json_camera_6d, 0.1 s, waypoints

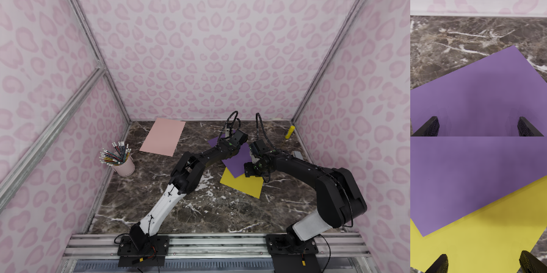R 245 188 877, -7 43 90, 100 -1 8, 65. L 131 25 1009, -2 -21 98, 100 -3 1, 76. Camera 847, 1 -65 -76
{"right": {"position": [0.245, 0.188, 0.877], "rotation": [-0.047, -0.905, 0.423, 0.997, -0.014, 0.081], "gripper": 0.065}, "left": {"position": [0.131, 0.025, 1.009], "rotation": [-0.029, -0.976, -0.214, 0.999, -0.033, 0.015], "gripper": 0.076}}

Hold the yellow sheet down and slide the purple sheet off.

{"right": {"position": [0.252, 0.207, 0.871], "rotation": [-0.024, -0.880, 0.475, 1.000, -0.015, 0.023], "gripper": 0.065}, "left": {"position": [0.126, 0.037, 1.017], "rotation": [-0.028, -0.978, -0.207, 0.996, -0.045, 0.076], "gripper": 0.076}}
